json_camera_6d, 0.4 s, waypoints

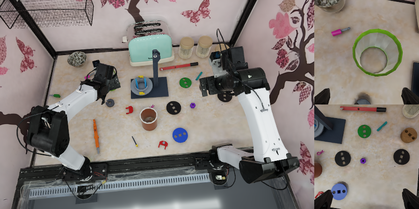R 224 -79 742, -10 -4 99, 97 -21 9, 96. L -270 -110 943, -23 -23 95, 94 -29 16, 95. Camera 915, -1 -45 -89
{"right": {"position": [0.224, -0.079, 0.742], "rotation": [-0.203, -0.977, -0.059, 0.974, -0.208, 0.091], "gripper": 0.096}, "left": {"position": [-0.270, -0.110, 0.943], "rotation": [-0.237, -0.930, -0.280, 0.944, -0.289, 0.161], "gripper": 0.095}}

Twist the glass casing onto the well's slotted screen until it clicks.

{"right": {"position": [0.225, -0.079, 0.743], "rotation": [-0.203, -0.977, -0.059, 0.974, -0.207, 0.089], "gripper": 0.096}, "left": {"position": [-0.262, -0.126, 0.984], "rotation": [-0.304, -0.892, -0.333, 0.902, -0.382, 0.200], "gripper": 0.095}}
